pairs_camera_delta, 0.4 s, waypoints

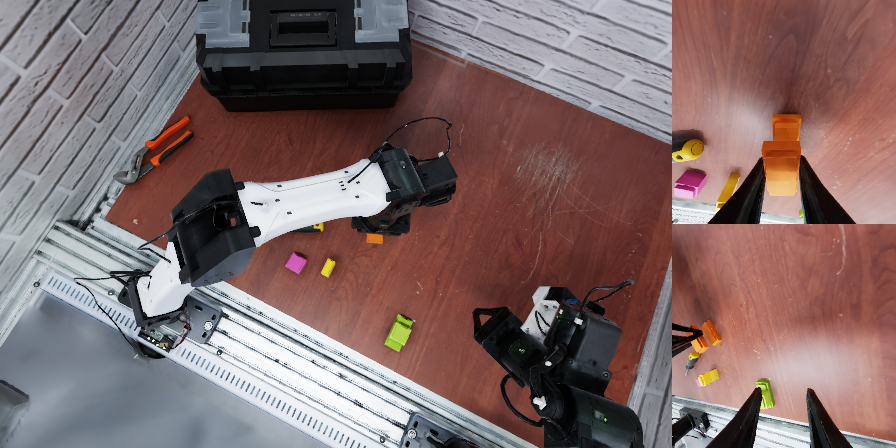R 260 170 623, -10 -18 98, 70 68 19, 44. L 80 0 725, -1 23 97, 100 10 -1, 31. Camera 754, -1 -22 -97

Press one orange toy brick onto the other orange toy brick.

R: grip=+1 | L: position x=+6 y=-8 z=+11 rotation rx=+0.7 ry=+1.2 rz=+1.3 grip=-31
